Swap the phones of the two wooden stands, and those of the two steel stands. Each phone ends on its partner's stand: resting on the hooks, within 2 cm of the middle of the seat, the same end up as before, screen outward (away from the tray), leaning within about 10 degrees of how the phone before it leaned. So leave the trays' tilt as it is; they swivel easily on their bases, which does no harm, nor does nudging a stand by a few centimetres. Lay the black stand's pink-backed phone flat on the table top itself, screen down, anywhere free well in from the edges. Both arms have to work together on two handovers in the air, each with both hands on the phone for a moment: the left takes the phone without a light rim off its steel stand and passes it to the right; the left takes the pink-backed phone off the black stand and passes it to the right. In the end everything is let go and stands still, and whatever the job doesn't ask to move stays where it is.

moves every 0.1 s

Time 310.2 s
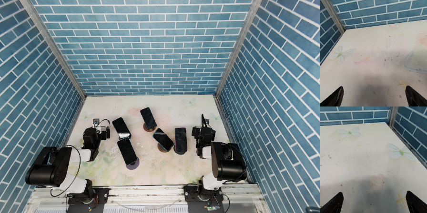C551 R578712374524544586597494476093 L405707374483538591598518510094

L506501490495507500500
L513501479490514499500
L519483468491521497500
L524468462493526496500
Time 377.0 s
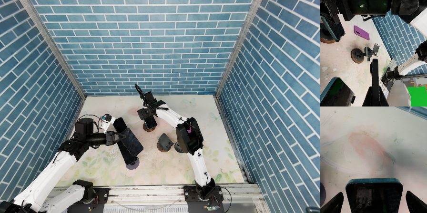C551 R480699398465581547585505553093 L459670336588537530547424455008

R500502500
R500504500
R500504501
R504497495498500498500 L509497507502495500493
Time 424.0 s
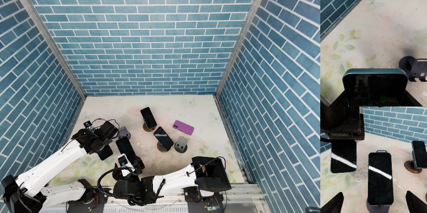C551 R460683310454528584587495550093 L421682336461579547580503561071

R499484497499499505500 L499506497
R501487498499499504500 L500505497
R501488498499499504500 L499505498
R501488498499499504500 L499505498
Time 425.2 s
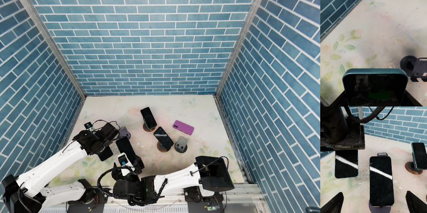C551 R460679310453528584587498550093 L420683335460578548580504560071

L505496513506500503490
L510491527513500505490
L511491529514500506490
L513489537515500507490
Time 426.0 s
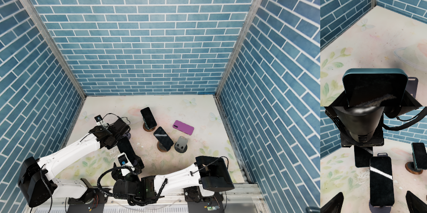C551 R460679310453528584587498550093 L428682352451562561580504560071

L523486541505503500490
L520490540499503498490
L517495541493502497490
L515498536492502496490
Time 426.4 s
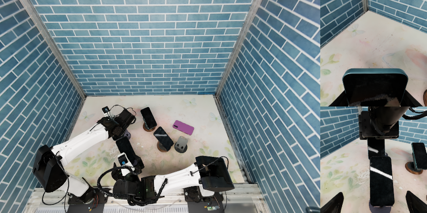C551 R460679310453528584587498550093 L433679363452561563581503559071

L515508533490503493490
L514517530488503490490
L515519533488503488490
L509525530490502488490
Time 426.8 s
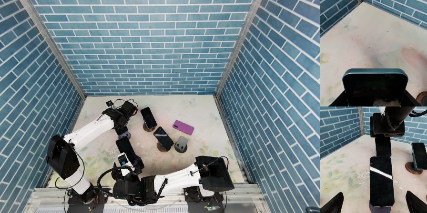C551 R460679310453528584587498550093 L437684374456570556580503559071

L505529524492502489490
L504521516495502491490
L505519512499501493490
L505520508502499495490
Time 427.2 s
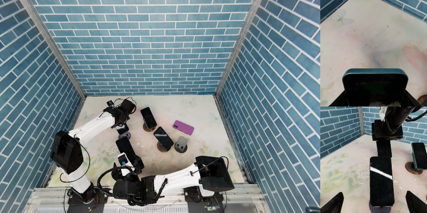C551 R460679310453528584587498550093 L436690378459574553580501560071

L506523502501499496490
L507522498499499497490
L507516499
L507514499
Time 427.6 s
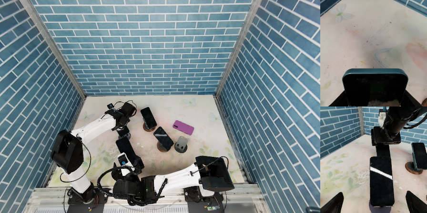C551 R460679310453528584587498550093 L436695377459575552579501561071

L507513498499501498490
L506513497498501499490
L506510498
L505509498498501499490
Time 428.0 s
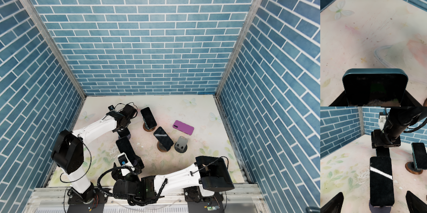C551 R460679310453528584587498550093 L437697375459575552579502561071

L504510497497502499490
L503511496496502500490
L503509497497502499490
L504507499498501499490
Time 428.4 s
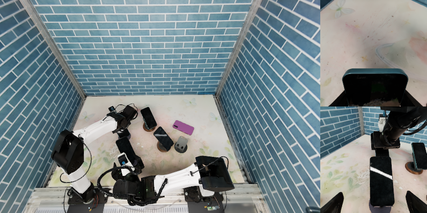C551 R460679310453528584587498550093 L436698374458575551579503561071

L504506500
L504505500
L504505500
L503505500
L503505501
L503504501
L503504501
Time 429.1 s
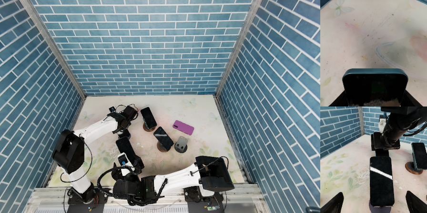C551 R460679310453528584587498550093 L437699374458576550580504560071

L503502500
L502500501
hold
hold
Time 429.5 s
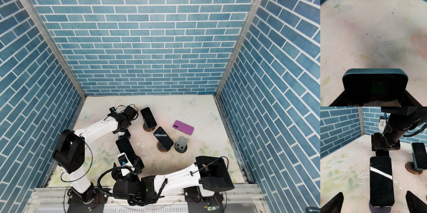C551 R460679310453528584587498550093 L437700374459577550580504560071

hold
hold
hold
L501498501
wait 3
L500498501500500500523
L500498501500500500523
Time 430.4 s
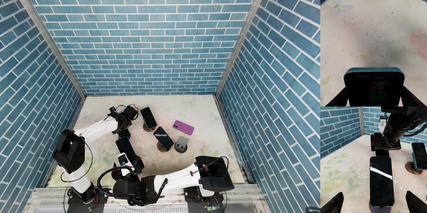C551 R460679310453528584587498550093 L437700374459577550580503560085

L500499500500500500515
L499502498
L498503498
L498503498
L499494485497499502500
L499486472494497504500
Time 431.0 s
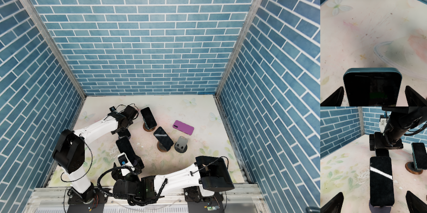C551 R460679310453528584587498550093 L438699373459577549580504560092

L504465467495497505500
L506444468498497504500
L509438479502499501500
L509442486504500498500
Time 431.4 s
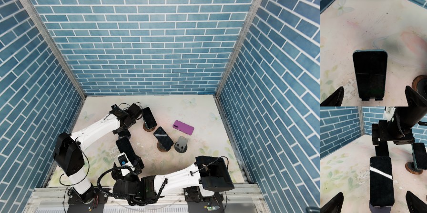C551 R460679310453528584587498550093 L445686368461578549581503559092

L501464490
L495481492
L491492492499499503500
L492493493
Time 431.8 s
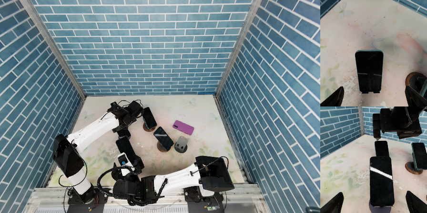C551 R460679310453528584587498550093 L447681366462578550581502559092

L493493495
L493493496
L494493497
L495493498
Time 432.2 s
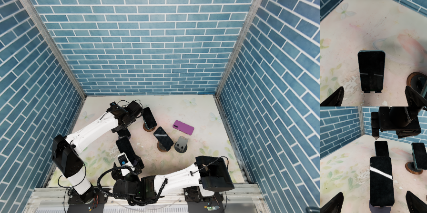C551 R460679310453528584587498550093 L446679365461577550580502559092

L497496499
hold
hold
hold
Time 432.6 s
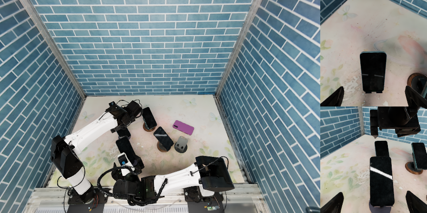C551 R460679310453528584587498550093 L445678365460577550580503560092

hold
hold
hold
hold
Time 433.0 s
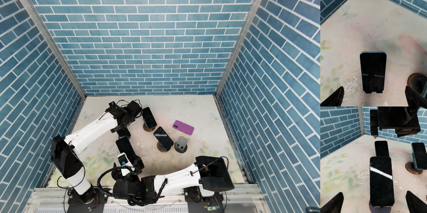C551 R460679310453528584587498550093 L445678365460577550580503560092

hold
hold
hold
hold
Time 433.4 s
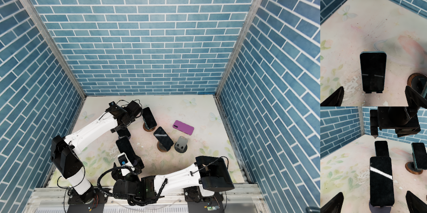C551 R460679310453528584587498550093 L445678365460577550580503560092

hold
hold
hold
hold
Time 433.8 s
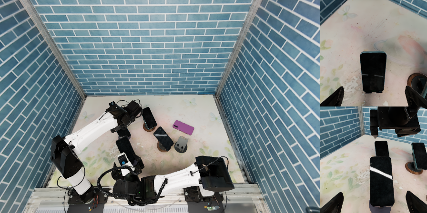C551 R460679310453528584587498550093 L445678365460577550580503560092

done
